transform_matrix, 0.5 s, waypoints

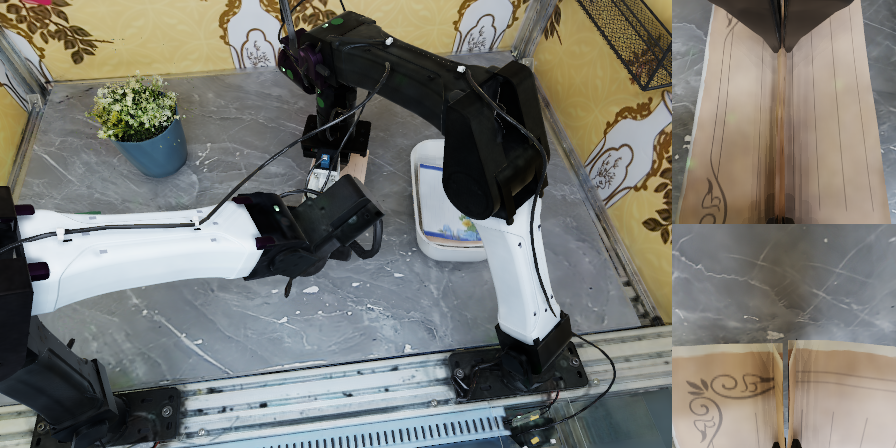R 344 -68 118, -1 0 -100, -28 -96 1, 2. L 237 -36 124, 65 -18 -74, -28 -96 -2, 2. Camera -115 -13 702, 51 -6 -86, -12 -99 0
right matrix: 0.961 -0.278 -0.014 0.344 -0.278 -0.961 -0.001 -0.068 -0.014 0.005 -1.000 0.118; gripper: 0.002
left matrix: 0.703 -0.281 0.654 0.237 -0.216 -0.960 -0.179 -0.036 0.678 -0.015 -0.735 0.124; gripper: 0.002

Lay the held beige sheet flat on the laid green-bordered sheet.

right matrix: 0.964 -0.267 -0.015 0.344 -0.267 -0.964 -0.002 -0.068 -0.014 0.006 -1.000 0.122; gripper: 0.064
left matrix: 0.707 -0.276 0.651 0.237 -0.224 -0.961 -0.164 -0.034 0.671 -0.030 -0.741 0.120; gripper: 0.000
